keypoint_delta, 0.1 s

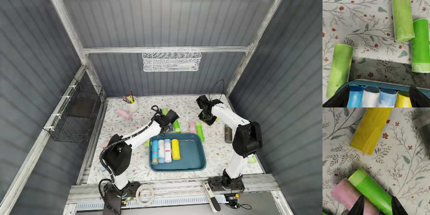R 325 779 514, 28 93 22, 72 -5 -69, 39. L 6 767 453, -5 87 49, 98 -5 19, 77. Camera 908, 0 77 63, 100 0 0

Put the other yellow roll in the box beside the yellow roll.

R526505552497499531520499447 L500500500505499501496500499
